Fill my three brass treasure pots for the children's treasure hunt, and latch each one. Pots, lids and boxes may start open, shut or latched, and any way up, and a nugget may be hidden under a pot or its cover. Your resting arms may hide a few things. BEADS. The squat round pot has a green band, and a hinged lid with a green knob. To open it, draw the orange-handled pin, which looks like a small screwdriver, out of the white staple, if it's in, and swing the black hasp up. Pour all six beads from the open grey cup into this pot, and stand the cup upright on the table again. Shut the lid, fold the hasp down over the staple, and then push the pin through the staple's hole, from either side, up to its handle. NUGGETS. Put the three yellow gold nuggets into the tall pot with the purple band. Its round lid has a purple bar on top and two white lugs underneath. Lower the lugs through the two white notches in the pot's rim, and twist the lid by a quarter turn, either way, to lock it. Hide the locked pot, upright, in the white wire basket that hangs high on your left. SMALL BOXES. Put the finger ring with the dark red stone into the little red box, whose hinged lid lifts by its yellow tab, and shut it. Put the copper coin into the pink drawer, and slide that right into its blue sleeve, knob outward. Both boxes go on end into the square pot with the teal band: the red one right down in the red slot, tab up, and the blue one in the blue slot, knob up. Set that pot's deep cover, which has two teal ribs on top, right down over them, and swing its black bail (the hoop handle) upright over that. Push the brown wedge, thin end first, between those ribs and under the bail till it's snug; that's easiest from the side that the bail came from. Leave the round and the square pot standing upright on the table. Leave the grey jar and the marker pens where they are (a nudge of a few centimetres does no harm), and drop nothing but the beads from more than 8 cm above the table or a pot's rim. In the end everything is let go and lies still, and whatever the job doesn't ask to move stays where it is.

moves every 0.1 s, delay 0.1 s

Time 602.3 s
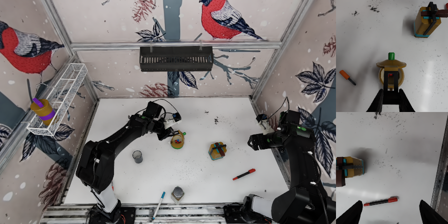C549 R608672352492591540598501519080 L506682370565573522533499406022

L486506503514503479500
L489506504515503478500
L491505505516503477500
L495501506516503476500
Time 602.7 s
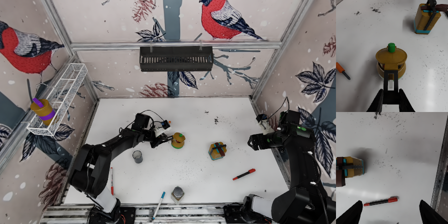C549 R608672352492591540598501519080 L499692368575561526534498406022

L498499507516503476500
L498511504510502480500
L496523499504501485500
L498514499503501490500
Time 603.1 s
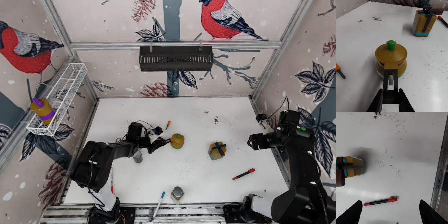C549 R608672352492591540598501519080 L496700367584545530534498406022

L500500500504502492500
L500499500501501496500
hold
hold
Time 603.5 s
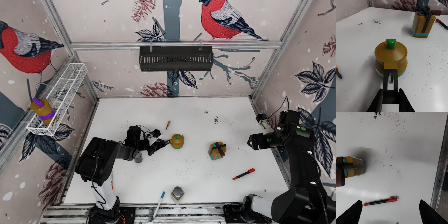C549 R608672352492591540598501519080 L496702367587539530533499406022

hold
hold
hold
L499499500500500499525
